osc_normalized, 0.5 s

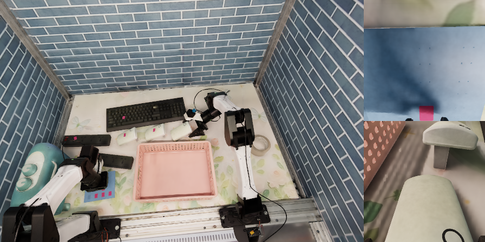R 422 -115 45, -21 83 -52, 97 23 -2, 87. L 166 294 26, 1 -1 -100, 7 -100 1, 23. Camera -119 -46 904, 57 -4 -82, -9 -100 -1

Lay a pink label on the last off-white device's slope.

[-0.002, 0.009, -0.007, -0.006, 0.004, 0.001, -0.92, -0.005, 0.003, -0.073, 0.000, 0.000, 0.000, 0.48]
